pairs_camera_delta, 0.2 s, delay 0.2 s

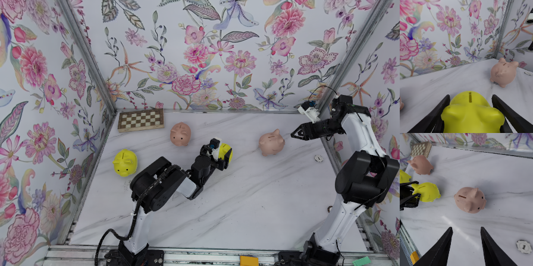R 405 5 902, -52 22 83, 82 -13 55, 48. L 97 63 943, 53 -62 58, 85 37 -38, 73. Camera 884, -1 -64 -77

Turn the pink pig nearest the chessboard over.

R: position x=+0 y=+0 z=+0 rotation rx=+0.0 ry=+0.1 rz=+0.0 grip=+1 | L: position x=-4 y=+9 z=-6 rotation rx=+5.9 ry=+0.7 rz=-2.2 grip=-39
